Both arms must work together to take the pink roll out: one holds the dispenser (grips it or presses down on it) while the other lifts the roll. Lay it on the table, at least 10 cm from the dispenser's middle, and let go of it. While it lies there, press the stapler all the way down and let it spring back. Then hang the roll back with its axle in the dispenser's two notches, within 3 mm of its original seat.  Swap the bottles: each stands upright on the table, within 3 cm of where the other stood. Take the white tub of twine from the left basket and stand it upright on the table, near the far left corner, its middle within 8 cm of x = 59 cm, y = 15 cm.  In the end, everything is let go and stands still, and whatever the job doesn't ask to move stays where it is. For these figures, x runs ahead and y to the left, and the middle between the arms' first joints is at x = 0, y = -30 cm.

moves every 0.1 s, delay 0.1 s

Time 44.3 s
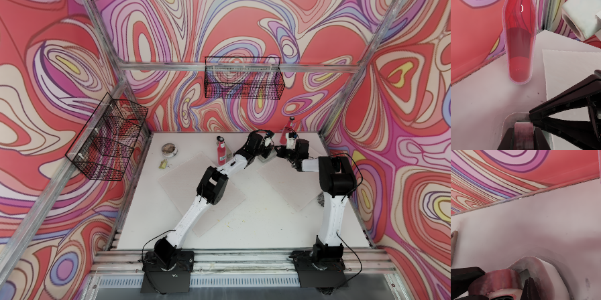C550 R575708424452541577582551524000 L570701422573536558563499422016

R500508497497500500500 L497490498
R500508497497500500500 L493487494
R499504497497500500500 L484478487
R500501497497500500500 L476463481
R500493497497500500500 L469455478503500498490
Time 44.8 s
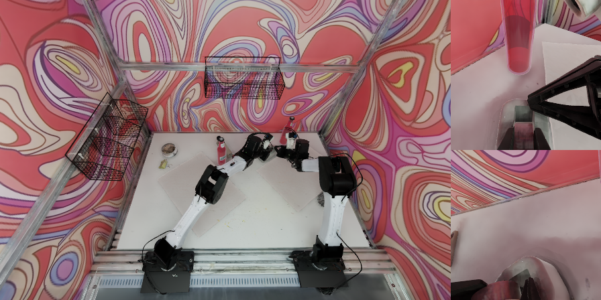C550 R575708424451541577582551525000 L567702418573536558563500422016

R500484498497501500500 L464455475
R500476499497501500500 L462461473503501497490
R500468499 L458468472503502496490
R500465501 L459478476505501495490
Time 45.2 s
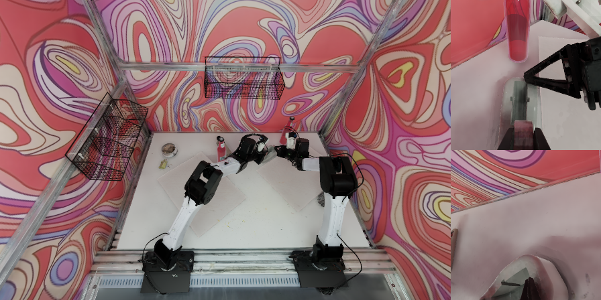C550 R575708423452547574583552521000 L555699407571541557563498423016

R499462503504500501500 L461482479507501494490
R498462506507500501500 L473489486509502494490
R498462507508500501500 L484495491509502494490
R498462508509500501500 L493498499510503494490
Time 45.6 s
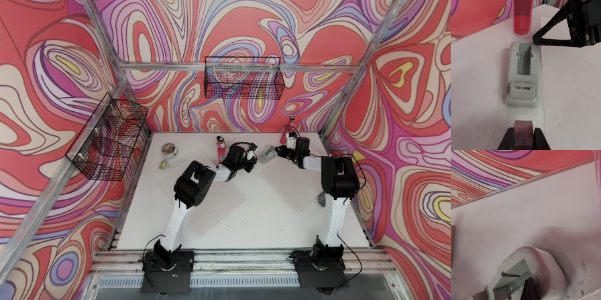C550 R576708422453551572583553517000 L544706399570543557564497423016

R498462509510500501500 L497502502509502494490
R498462509510500501500 L499505505508502495490
R498462509510500501500 L498514504505502497490
R498463510511500501500 L497515503503502498490
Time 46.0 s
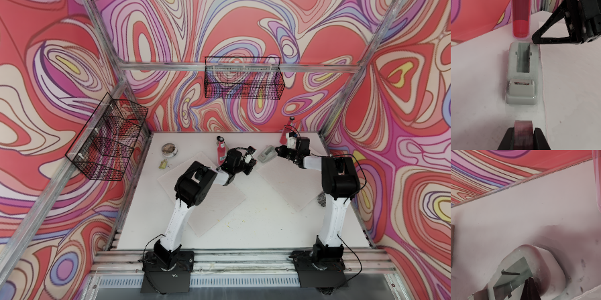C550 R576708421453553571583553516000 L544708399572536559563499423016

R497465511511500501500 L497509503503501498490
R497465513512499501500 L497505503
R497466513513499501500 L496505502
R498470513512499501500 L496505501500501500523
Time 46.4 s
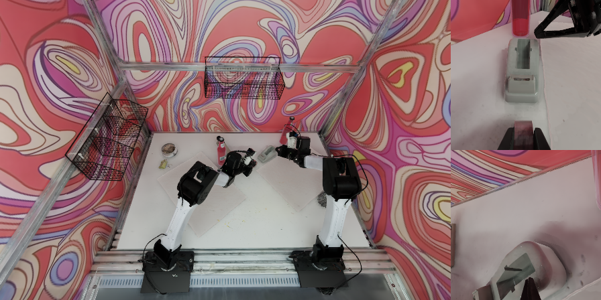C550 R576704421453552572583553516000 L544709399573534559563500422018

R497476512511499501500 L495505501500501500523
R498482510508499501500 L495505501500501500518
R498488506506499501500 L496505501
R499493503503499500500 L496505501
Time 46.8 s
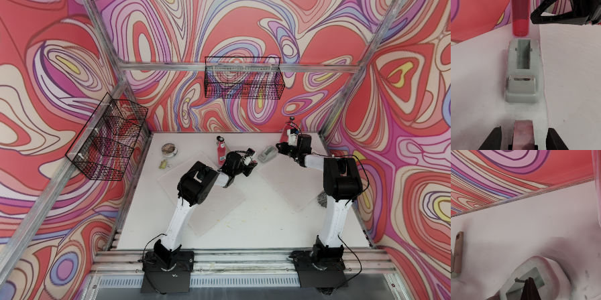C550 R576700424453546575583552520000 L543710400573534559563500422038

R499498501 L498504500
L499490500
L501477500
L501465500
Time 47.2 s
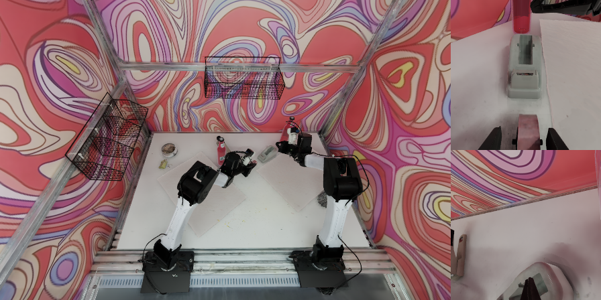C550 R575699424452545576583552521000 L543711399573534559563499422038

L501454501
L501453502
L502458503503500498500
L502469503
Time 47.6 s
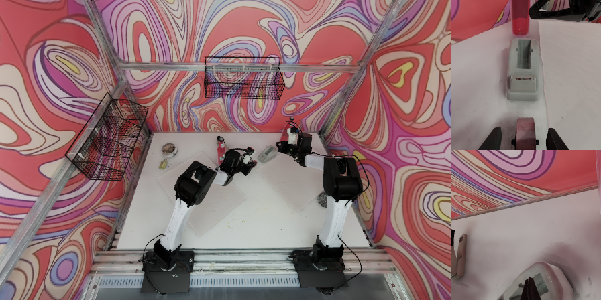C550 R575699424452545576583552521000 L543706399573536558562499422038

L501476503
R500502499 L502475503
L502474504503500498500
L502474504503500498500
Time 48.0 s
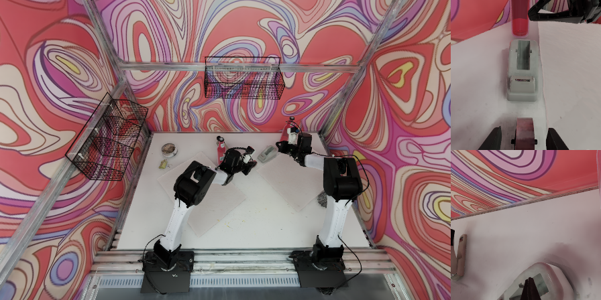C550 R575699424452545576583552522000 L543706399573537557562499422038

L502478504503500498500
L501487502
hold
L499506499
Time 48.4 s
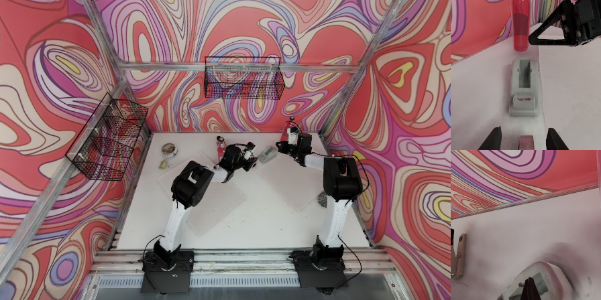C550 R575699424452545575583552521000 L543698400574533559562500422038

L499506499
L500505499
L500505499
L500504499
L500504499
L500504499
L500504499
L500504499
R503500498502502498514 L491504496
R506500496504504496508 L483504494
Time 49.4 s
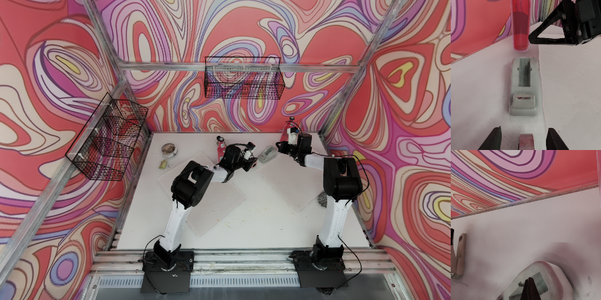C550 R575699424452545575583552521003 L543699400574534558562500422038

R513501491509508491519 L462503487499500501495
R520502487513512486512 L447492485501500501495
R526501485516515482526 L436480482504500500493
R530497487519517479518 L434474482506501499500
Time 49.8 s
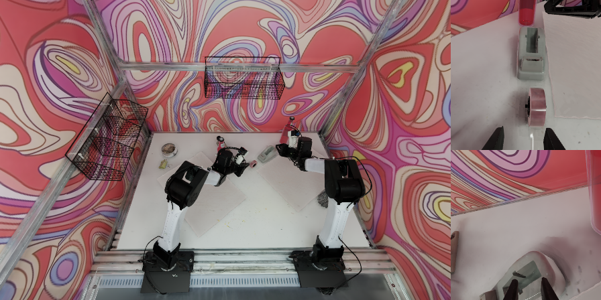C550 R579702417464544582590539518034 L523704394570541558564498424031

R532492489522518477527 L434478479506502499493
R534490489523519476518 L435485477504503499495
R534489489523519477525 L438490485503503500493
R534487489522519478516 L441491495503503501495
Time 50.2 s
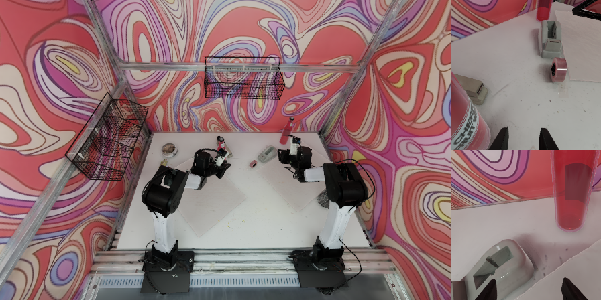C550 R585703413482537591598519512064 L502701389569540560566499425024

R529486492519517482515 L446493513501502501493
R524488494516514485507 L449498525499502502495
R517493496510510491500 L463498540498503502494
R513501496505507494500 L475500550497505502500
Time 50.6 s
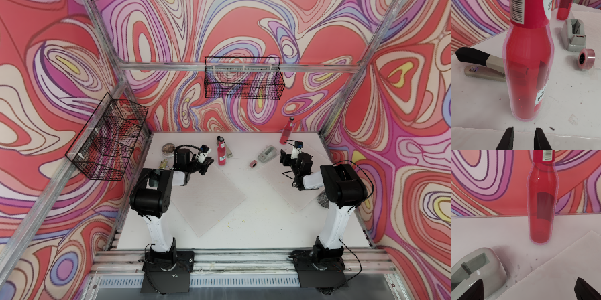C550 R591696412498521598600501502078 L481695401566538565569504428016

R509508496501505497500 L497507554494509502494
R507512495499504498500 L511511555492512502495
R506514495499504499500 L522510557491514502495
R506515495498503500500 L525510557490514502500
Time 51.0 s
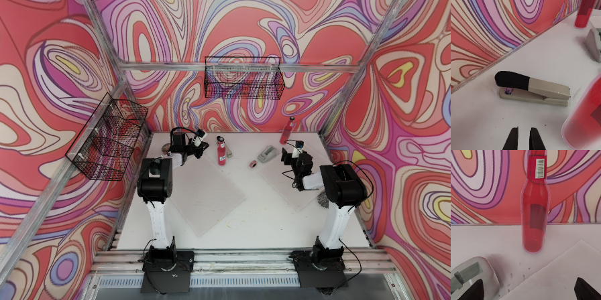C550 R592695412500519598600499500078 L480692422569539561564506423008

R504514496498502500500 L534514542489516502500
R503511498 L541519526487518502500
R502505499 L541525502486517502494
L537528487486515501494
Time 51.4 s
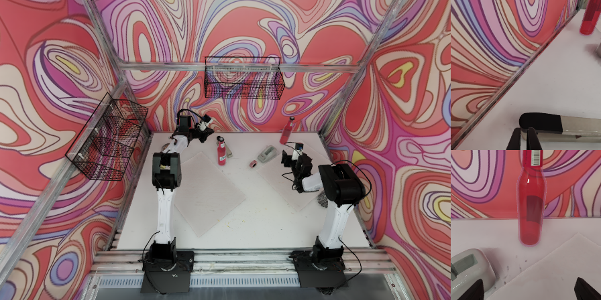C550 R593699411502521598600499499078 L491690439577542549551508414000

L525528480487510501500
L514523485490506500500
L508518491493504500500
L506515494495503499500
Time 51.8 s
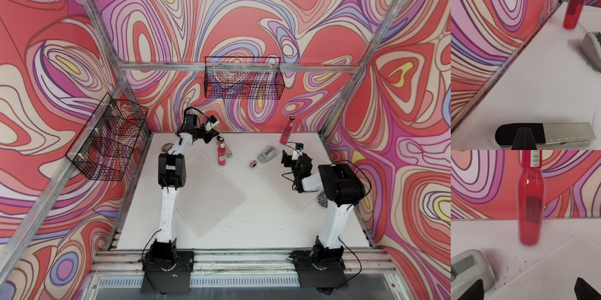C550 R593699411502520598600499499078 L494693436578545542546503412000

L506514496495503499500
L506514496496502499500
L505513496496502499500
L504509496497501499500
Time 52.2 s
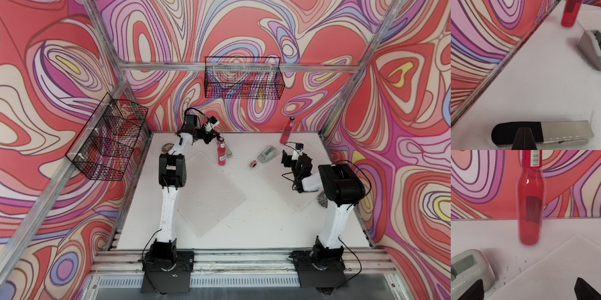C550 R593699411502520598600499499078 L494695435579546541546501411000

L504506497
L503505498
L501505498
L500504499
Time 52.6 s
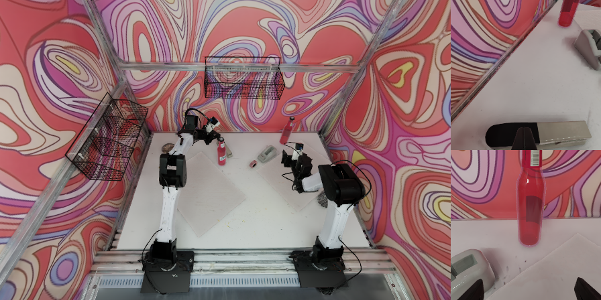C550 R593699411502520598600499499078 L496696434580546539544499410000

L499503500
L499499502
L499498502
L499498502
L499498502
L499498501
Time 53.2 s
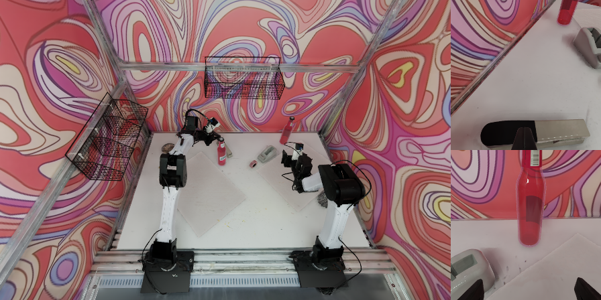C550 R593699411502520598600499499078 L496696434580546539545498410000

hold
hold
hold
hold
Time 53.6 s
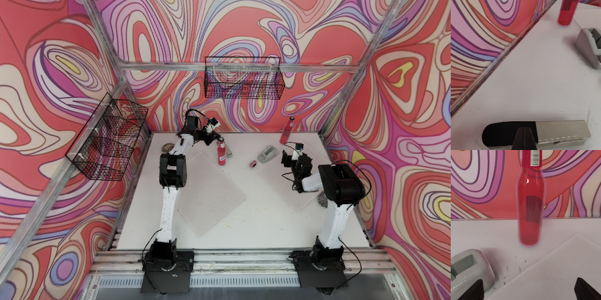C550 R593699411502520598600499499078 L496696434580546539545498410000

L500502503
L501504506
L503509512
L504511517
L504514515
L504517510
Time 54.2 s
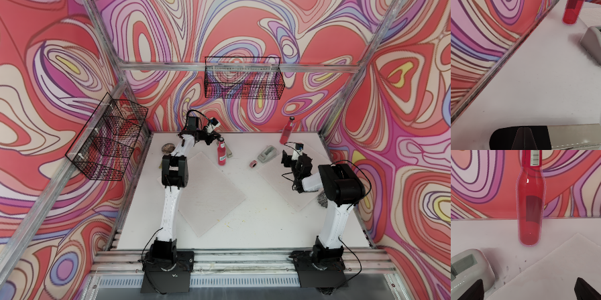C550 R593699411502520598600499499078 L496700440580544540545500411000

L503520503
L502521501
L502521500
L501524500
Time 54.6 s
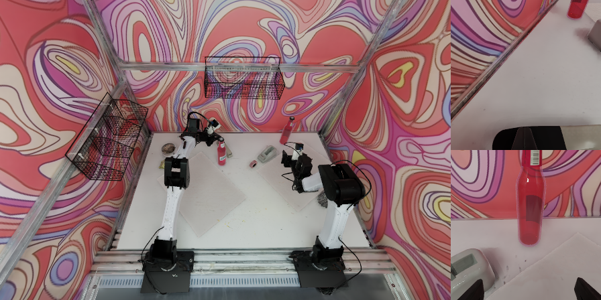C550 R593699411502521598600499499078 L496705441580544540545500411000

L501529499
L500533497497499502500
L500534496496499502500
L499534495494499502500
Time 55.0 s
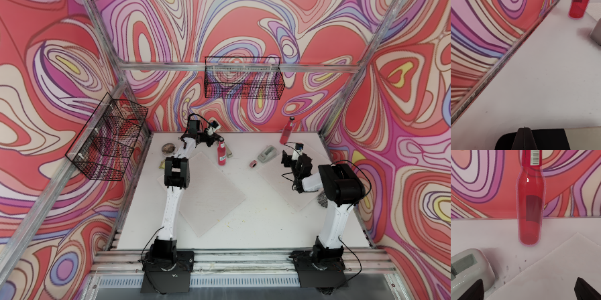C550 R593699411502521598600499499078 L497707442581542541544503410000

L499528495494499502500
L499527495493499502500
L499528494492498503500
L498528494492498503500
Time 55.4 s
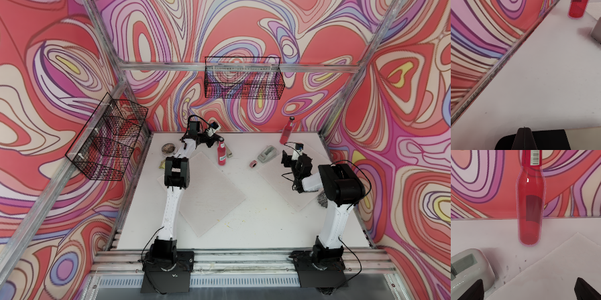C550 R593699411502521598600499499078 L497707442581541541544504410000

L498529494492498503500
L498528494492498503500
L498527494492498503500
L499525495492498503500
